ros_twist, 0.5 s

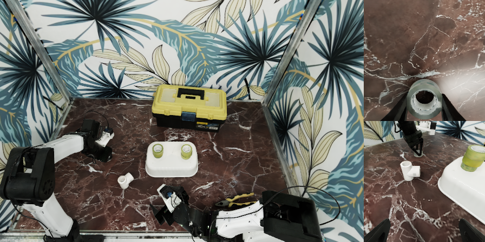R 147 -4 93, 63 67 -39, 73 -69 1, 89. L 362 271 22, 27 -11 -96, -34 -94 1, 45. Camera -115 -58 883, 62 -2 -78, 0 -100 3

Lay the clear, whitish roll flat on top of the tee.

right_twist: {linear: {x: 0.000, y: 0.000, z: 0.000}, angular: {x: 0.00, y: 0.00, z: 0.00}}
right_gripper: {position: 0.090}
left_twist: {linear: {x: -0.183, y: -0.097, z: 0.131}, angular: {x: 0.00, y: -0.02, z: -0.21}}
left_gripper: {position: 0.034}
